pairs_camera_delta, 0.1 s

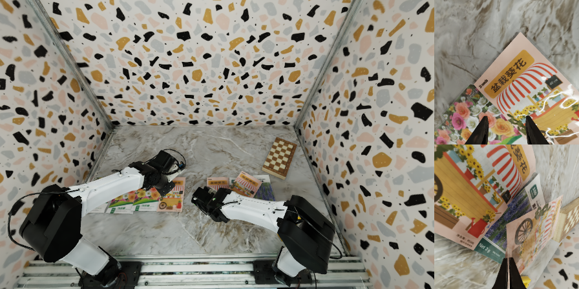R 64 240 748, 33 12 94, 48 -88 -6, 3. L -227 179 803, -1 34 94, 69 69 -23, 40. Camera 797, 1 -64 -77

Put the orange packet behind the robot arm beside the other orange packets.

R: position x=-37 y=+5 z=+2 rotation rx=+1.6 ry=-4.1 rz=-8.1 grip=-3 | L: position x=-25 y=-5 z=+0 rotation rx=-2.4 ry=+1.7 rz=-3.9 grip=+1
